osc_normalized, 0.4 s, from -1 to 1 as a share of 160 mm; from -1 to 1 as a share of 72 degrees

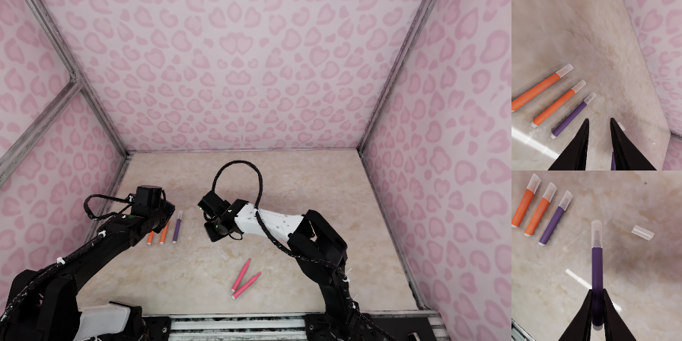R 289 77 77, 27 34 -90, 54 -83 -14, 14. L 348 255 117, 65 2 -76, 66 -52 55, 31. Camera -114 -58 881, 64 0 -77, -2 -100 -1

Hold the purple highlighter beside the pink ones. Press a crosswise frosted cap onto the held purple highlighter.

[-0.044, 0.439, -0.228, -0.065, -0.118, -0.325, 0.81, -0.056, 0.598, -0.032, 0.249, 0.160, -0.005, 0.45]
